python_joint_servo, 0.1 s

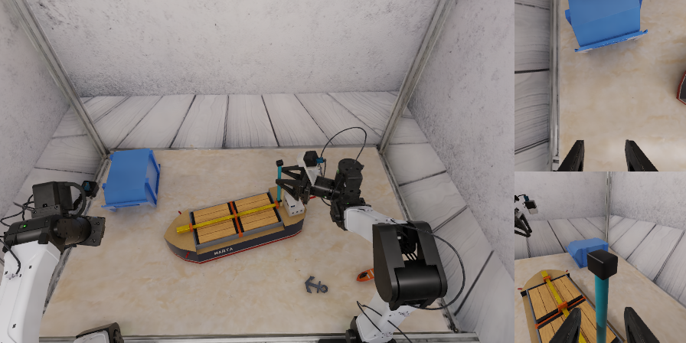R joints 4 95 50 39 -63 -6, 400 -129 236, 40 92 -4, 92 -40 1, 43. L joints 14 61 60 -56 0 20, 261 372 202, 53 14 -83, -5 -98 -19, 36. Camera -136 -49 865, 66 -1 -75, -2 -100 -1
right.servo_j([0.072, 1.663, 0.876, 0.686, -1.099, -0.102])
right.gripper.move(0.043)
left.servo_j([0.239, 1.063, 1.049, -0.977, -0.006, 0.345])
left.gripper.move(0.036)

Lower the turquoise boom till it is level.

right.servo_j([0.083, 1.669, 0.879, 0.717, -1.084, -0.081])
right.gripper.move(0.010)
